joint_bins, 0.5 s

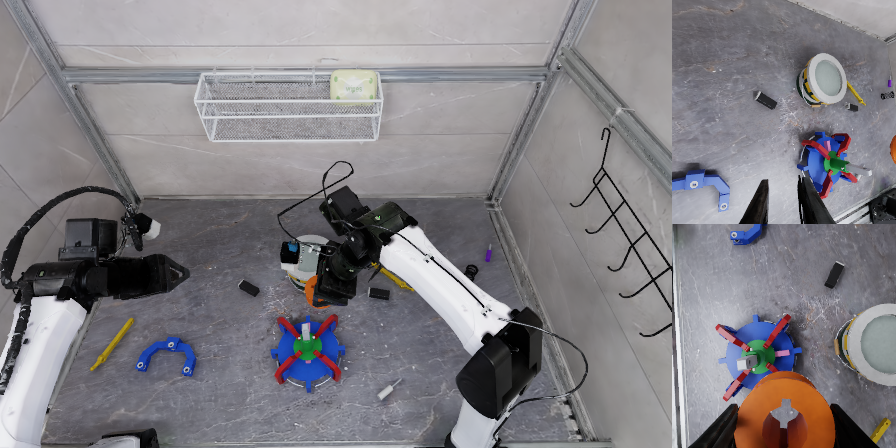R joints 37 99 101 -71 -20 -44, 278 -29 229, 5 47 -88, 99 -11 1, 62. L joints 4 68 71 -58 27 -7, 298 251 249, 53 -42 -74, -8 -89 45, 19. Camera -120 -51 885, 65 -1 -76, -2 -100 0

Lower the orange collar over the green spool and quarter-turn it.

144 129 113 144 129 130 147 128 128 128 128 128 128 51
